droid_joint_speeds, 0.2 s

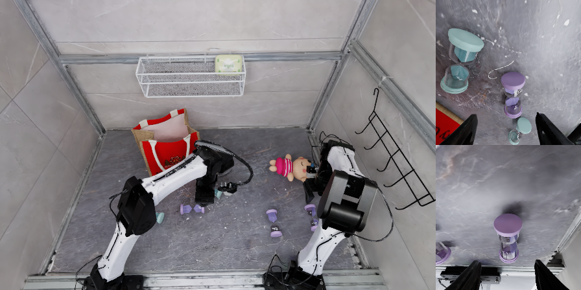R joints -23 110 84 -78 5 -23, 267 -435 93, -28 2 -96, 0 -100 -2, 60. L joints -49 130 120 -86 -5 41, 288 3 105, -1 14 -99, -100 0 1, 64. Camera -110 -51 897, 64 -1 -77, -2 -100 -1

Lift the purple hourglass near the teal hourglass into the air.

[0.01, 0.01, 0.13, -0.13, 0.00, 0.01, 0.33, 0.00, 0.00, 0.00, 0.00, 0.00, 0.00, 0.29]
